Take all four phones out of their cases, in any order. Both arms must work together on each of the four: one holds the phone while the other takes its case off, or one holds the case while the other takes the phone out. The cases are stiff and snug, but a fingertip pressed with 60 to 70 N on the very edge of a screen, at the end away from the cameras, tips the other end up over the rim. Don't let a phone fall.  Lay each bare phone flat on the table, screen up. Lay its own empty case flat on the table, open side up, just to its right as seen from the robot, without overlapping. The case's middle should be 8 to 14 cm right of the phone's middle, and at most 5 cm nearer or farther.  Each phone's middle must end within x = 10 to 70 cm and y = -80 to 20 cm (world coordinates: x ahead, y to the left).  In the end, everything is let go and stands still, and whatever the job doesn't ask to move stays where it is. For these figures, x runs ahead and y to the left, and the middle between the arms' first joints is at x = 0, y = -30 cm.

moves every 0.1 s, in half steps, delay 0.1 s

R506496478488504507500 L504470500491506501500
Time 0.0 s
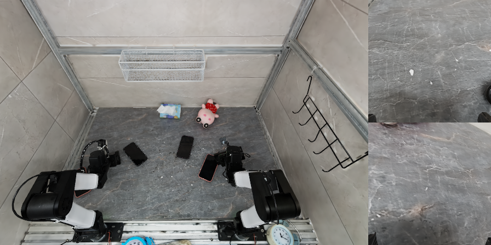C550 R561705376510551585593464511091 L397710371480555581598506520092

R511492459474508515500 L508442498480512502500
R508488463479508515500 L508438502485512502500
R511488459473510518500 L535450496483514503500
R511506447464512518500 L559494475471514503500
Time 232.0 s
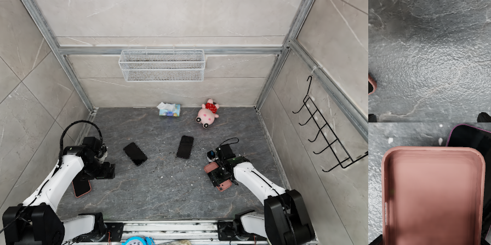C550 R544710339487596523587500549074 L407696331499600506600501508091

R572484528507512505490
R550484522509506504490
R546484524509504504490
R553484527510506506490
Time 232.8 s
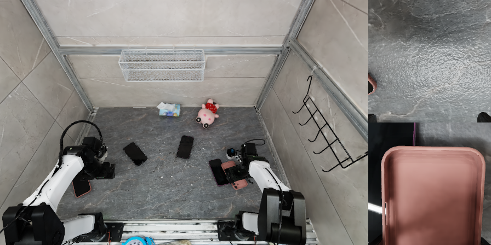C550 R565711342490597524595502532074 L407696331499600506600501508091

R563476551516510504490
R545476545515504503490
R526486540516500500490
R517494534514498501490
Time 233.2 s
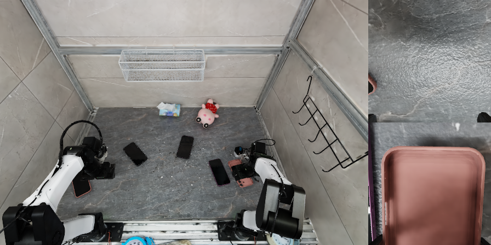C550 R574712345491596526597503525074 L407696331499600506600501508091

R513494530514498501490
R508504525513498502490
R500506521511498503490
R498512517508498502490
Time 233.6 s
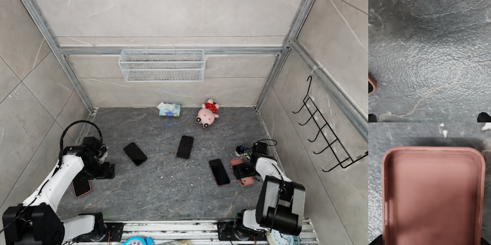C550 R576714347491596528597502525074 L407696331499600506600501508091

R500504516508498502490
R501500518510498501490
R501500518510498501490
R500504516510498501490
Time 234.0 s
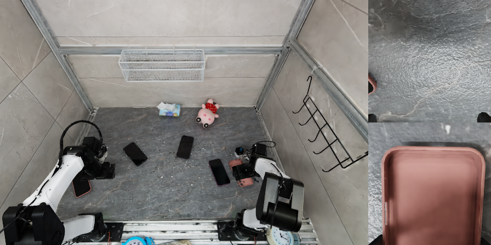C550 R576716347491596528597502525074 L407696331499600506600501508091

R499508514508498502490
R498508513508498502490
R499506510
R497504506
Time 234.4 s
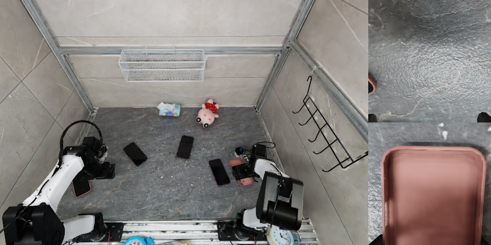C550 R576717349491595531597501526074 L407696331499600506600501508091

R497504502
R497504502
R496504500
R497504502
R496504500
R496504500
R496504500501498502514 L528502512503504498500
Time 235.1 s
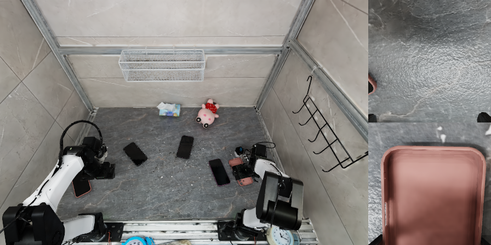C550 R576717349491594532597501526074 L407696331499600506600501508091

R496504500501498502514 L554502524506506499500
R496504500499498503511 L576502534508508498500
R495484496 L581500543510504497500
R496464493 L579496549514500496500
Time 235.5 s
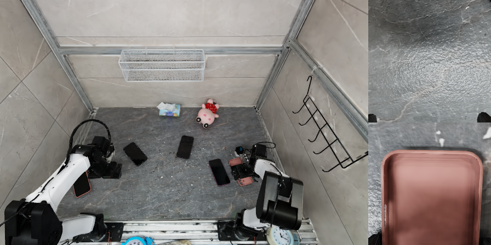C550 R576717350491594533597501526086 L417697334500600506600500500091

R496444493497500502500 L579494551516498495500
R496432489494508501505 L580494550517498497500
R498426492496512500505 L580494553515498498500
R496430486494518501500 L580494553515498498500
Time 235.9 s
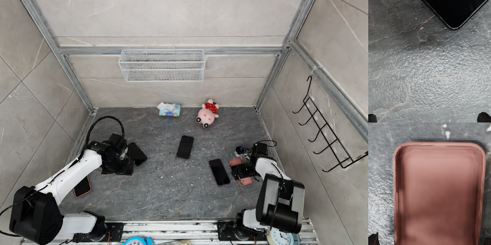C550 R576712348490595529597503524090 L431697340502599511600498495091

R494442474488524500500 L578494554515498498500
R491448468486528499500 L578496554517498497500
R492448467485532497500 L580494553517500497500
R494448466486534496500 L580494553517500497500
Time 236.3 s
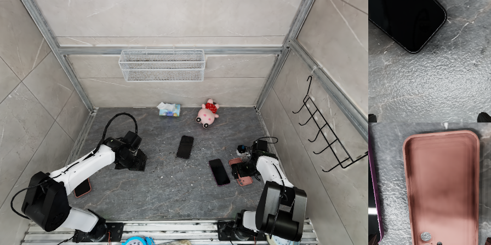C550 R574708344491597523599506516090 L442698345504599515600498492091

R496448465486536496500 L582494554518502499500
R496448465485536495500 L582494554518502499500
R496448465485536495500 L581494552518502499500
R495448464487536494500 L581494552517502497500
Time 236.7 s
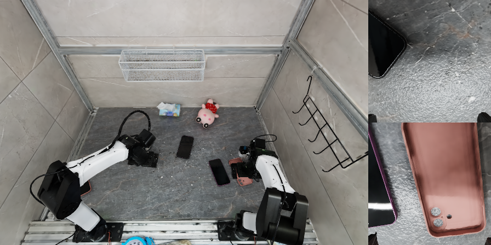C550 R572703338495599513600506499090 L457698352505598521599498487091

R494450462487536494500 L581492552517502497500
R498456473491526493500 L581492552515502498500
R503466485497518495500 L583494551516502500500
R506472494501512495500 L583494551516504500500
